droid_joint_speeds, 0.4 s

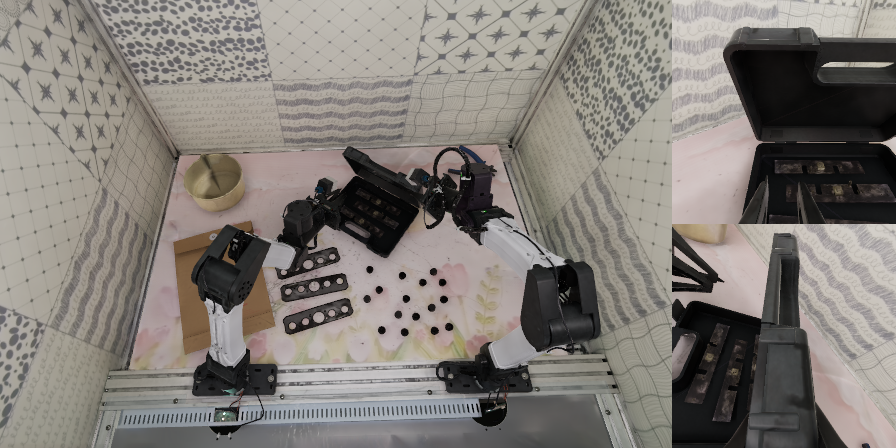R joints 9 89 58 2 -30 -43, 432 -156 188, 67 60 -44, 75 -53 40, 31. L joints -27 113 50 56 9 2, 453 43 130, 80 -59 -14, -59 -81 1, 21. Camera -139 38 977, 51 2 -86, -1 -100 -2

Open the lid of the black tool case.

[-0.28, 0.45, 0.68, -0.55, -0.42, 0.19, 0.73, 0.13, -0.32, -0.50, -0.02, 0.39, -0.72, 0.78]
